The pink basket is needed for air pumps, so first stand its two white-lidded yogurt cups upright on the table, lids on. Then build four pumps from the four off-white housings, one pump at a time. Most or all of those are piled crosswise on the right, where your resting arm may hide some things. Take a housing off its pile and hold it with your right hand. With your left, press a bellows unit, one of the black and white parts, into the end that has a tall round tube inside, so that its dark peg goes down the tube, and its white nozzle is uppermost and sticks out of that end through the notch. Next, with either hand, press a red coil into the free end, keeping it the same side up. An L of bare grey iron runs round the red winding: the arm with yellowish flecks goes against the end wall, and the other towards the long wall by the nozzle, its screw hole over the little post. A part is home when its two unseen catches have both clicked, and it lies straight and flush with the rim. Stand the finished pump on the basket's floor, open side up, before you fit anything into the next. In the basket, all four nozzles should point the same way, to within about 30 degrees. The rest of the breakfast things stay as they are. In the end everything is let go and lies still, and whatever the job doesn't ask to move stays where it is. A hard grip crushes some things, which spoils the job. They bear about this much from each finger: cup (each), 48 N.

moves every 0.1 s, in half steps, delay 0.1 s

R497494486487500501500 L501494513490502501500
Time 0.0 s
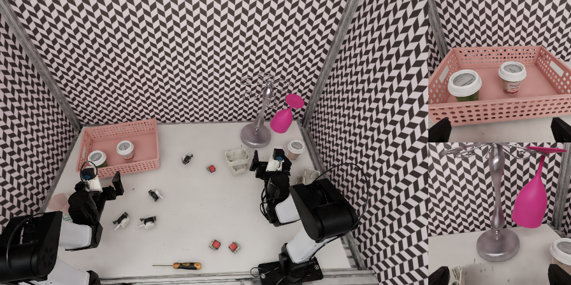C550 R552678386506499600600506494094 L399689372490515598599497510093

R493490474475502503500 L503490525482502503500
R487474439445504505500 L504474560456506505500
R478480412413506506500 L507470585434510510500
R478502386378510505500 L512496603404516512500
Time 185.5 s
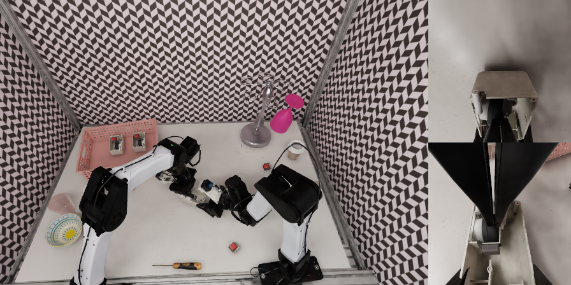C550 R490711357417545534538498593056 L479708359518598495537498593000

R503502502 L465694411452508533500
R503502502 L463688407452508533500
R503502502 L500500500500500500500
R503502502 L500500500
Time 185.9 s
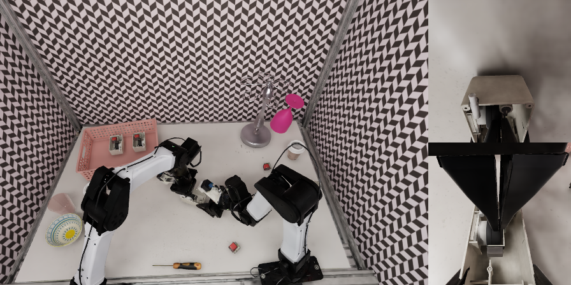C550 R490711357417545534538498593056 L479711360518598496537497593000

R503502502 L499504497
L499508497
L500510496
R503502502 L500510496
R503502502498502499529 L497494498
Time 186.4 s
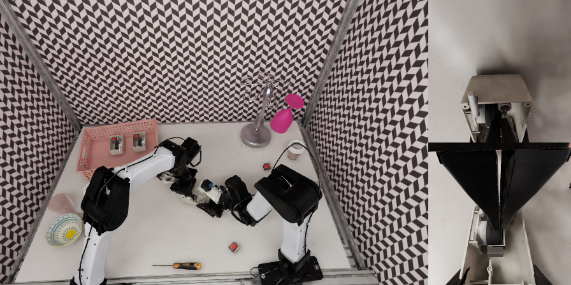C550 R490711357417545534538498593056 L479710361518598496537497593000

R503502502498502499529 L494478498
R501500503500502500525 L466458509499522497500
R486468517510500511500 L438442519503542495500
R496456514510500511500 L427426522509574487500
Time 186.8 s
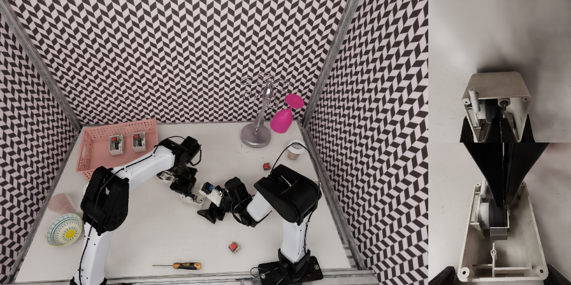C550 R492715355420551532538501593083 L478708361518598496541496591000

R503442509510500511500 L420420520511596483500
R519412496512498510500 L436422507515614481500
R533384490518496509500 L453430496517624478500
R538376467528478487500 L458448487518628476540
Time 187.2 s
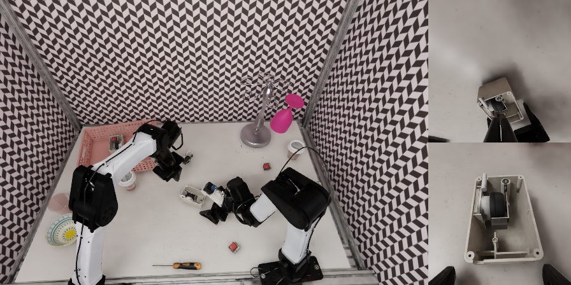C550 R495712353422553533540502592083 L466696368524597497572485568000

R538394441533460460500 L459456490521628475540
R545434412531442434500 L458472495525628473540
R551466399526432419500 L461486498527626470540
R562494390518422414469 L462500499529626469540
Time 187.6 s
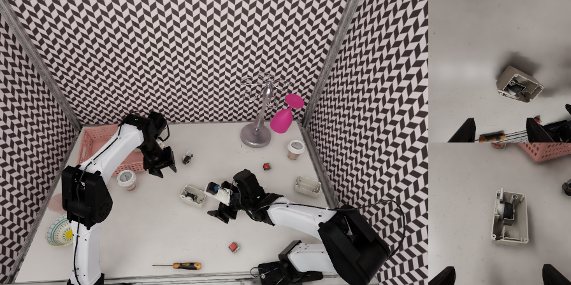C550 R501696345428563529523483596083 L458689369530595493594471516056

R570504388515418414469 L463508502531624467522
R572504392510412421483 L465512506534624465506
R567504396507408431500 L469516508535624463500
R559510412502414444500 L469520508537622462500
